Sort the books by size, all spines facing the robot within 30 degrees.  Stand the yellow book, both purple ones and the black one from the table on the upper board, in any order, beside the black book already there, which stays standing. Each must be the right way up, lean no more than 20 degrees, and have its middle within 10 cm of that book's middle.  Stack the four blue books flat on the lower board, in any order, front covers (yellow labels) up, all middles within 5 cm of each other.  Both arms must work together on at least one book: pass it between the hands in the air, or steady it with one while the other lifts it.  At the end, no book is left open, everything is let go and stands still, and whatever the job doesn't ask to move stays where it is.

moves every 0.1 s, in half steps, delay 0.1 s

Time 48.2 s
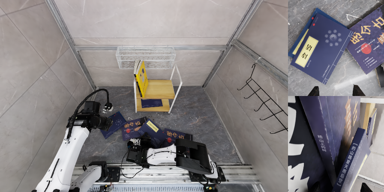C550 R505692320507542590501409542048 L446657325514591539594500467043

R484486502501496514495
R486478498509498521495
R486468496515502529488
R483458495520502532491
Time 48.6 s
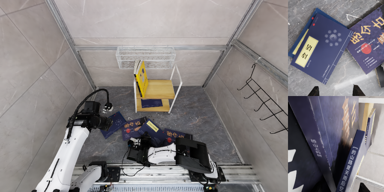C550 R505692321506541591502409541043 L446657325514591539594500467043

R482448496524504537485
R478440495528504542490
R475440494521502537482
R476444496516502530487
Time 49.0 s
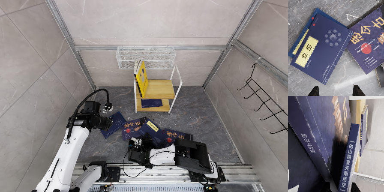C550 R506692321505533594511406532022 L446657325514591539594500467043

R478448497513500526493
R479454496507500522500
R479458496506498521500
R478458495506498518500
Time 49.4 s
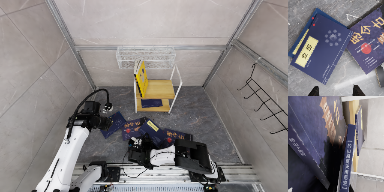C550 R506690321504530595516406529013 L446657325514591539594500467043

R481462495505498516487
R488476497505500509487
R494492499502500503493
R498498501501500502493
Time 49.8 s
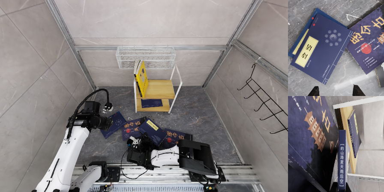C550 R504686321501528596522406527008 L446657325514591539594500467043

R498498501500500500493
R500478500
R501458502
R501460502
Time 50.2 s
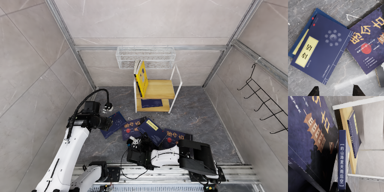C550 R503685321501528596523407527008 L446657325514591539594500467043

R498470501
R498488501
R503500500499500493493
R503500500501500494493
